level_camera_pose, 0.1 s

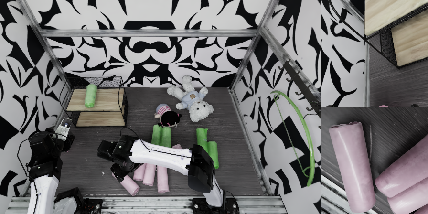R -128 769 253, -8 99 7, 75 1 66, 69. L -445 702 406, -27 40 88, 81 58 -2, 65. Camera 899, 1 79 62, 100 -2 0
R468692313492599507575501566069 L389675351473540588581558498065

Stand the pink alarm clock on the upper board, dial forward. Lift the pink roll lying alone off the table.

R466694310495600502570502571070 L388681348480540589579560491066
